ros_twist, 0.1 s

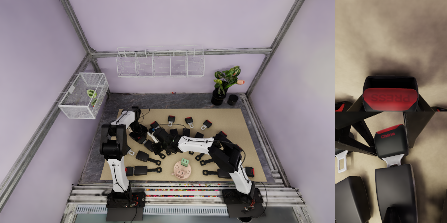R 280 174 43, 24 62 -75, 66 -67 -34, 0. L 344 248 27, -15 -17 -97, 77 -64 -1, 49. Camera -111 69 912, 61 0 -79, -3 -100 -2

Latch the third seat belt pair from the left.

right_twist: {linear: {x: 0.000, y: 0.000, z: 0.000}, angular: {x: 0.00, y: 0.00, z: 0.00}}
right_gripper: {position: 0.000}
left_twist: {linear: {x: -0.002, y: -0.004, z: 0.003}, angular: {x: 0.08, y: -0.14, z: 0.02}}
left_gripper: {position: 0.034}
